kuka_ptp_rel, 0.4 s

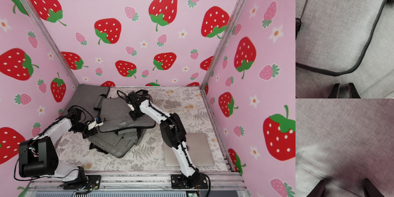R joints 39 127 111 -57 0 -1, 394 7 83, 23 19 -95, 63 -78 0, 59. L joints 9 88 55 -51 25 71, 278 280 64, 15 -41 -90, -89 -45 6, 13. Camera -92 -88 879, 63 1 -78, 0 -100 -2

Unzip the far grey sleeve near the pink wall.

R: PTP_REL {A1 -0.07, A2 0.07, A3 0.13, A4 -0.08, A5 -0.03, A6 -0.07}
R: GRIP(59.6)
L: PTP_REL {A1 -4.57, A2 -7.80, A3 -7.29, A4 6.56, A5 -5.33, A6 -21.01}
L: GRIP(8.0)
